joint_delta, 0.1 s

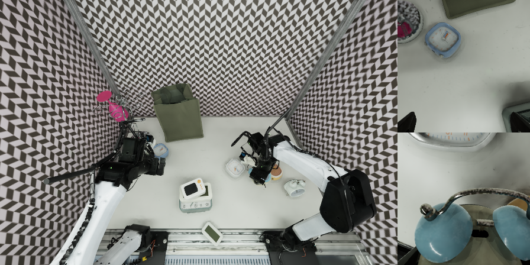R joints 21 93 69 -71 6 -30, 251 -226 98, -7 -14 -99, 77 -63 3, 83. L joints -9 59 59 -55 1 0, 264 268 210, 55 -8 -83, -15 -99 0, 93. Camera -42 65 794, 63 1 -78, 0 -100 -1

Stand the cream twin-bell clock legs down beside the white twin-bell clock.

R500500500500499501485 L500500500500500500499
